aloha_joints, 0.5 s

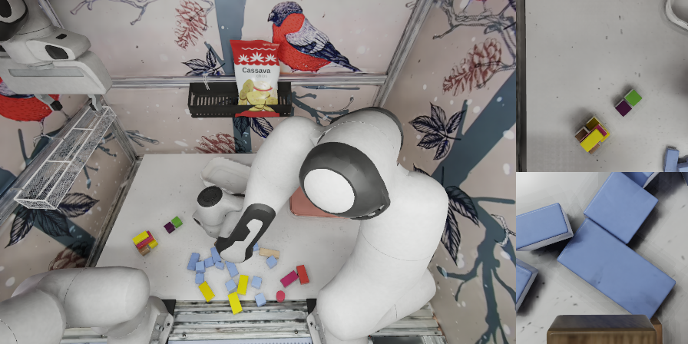R joints 20 16 33 -147 -28 159 -21, 239 70 84, 2 0 -100, 58 81 1, 30. L joints 2 -34 4 -116 2 80 52, 339 353 578, -3 0 -100, -1 -100 0, 78. Camera -120 -58 881, 65 0 -76, -1 -100 0
[0.042, -0.593, 0.065, -2.024, 0.040, 1.403, 0.899, 1.00, 0.349, 0.283, 0.577, -2.564, -0.486, 2.780, -0.375, 0.38]

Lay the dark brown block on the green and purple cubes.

[0.042, -0.593, 0.065, -2.024, 0.040, 1.403, 0.899, 1.00, 0.434, 0.447, 0.552, -2.286, -0.477, 2.631, -0.313, 0.30]
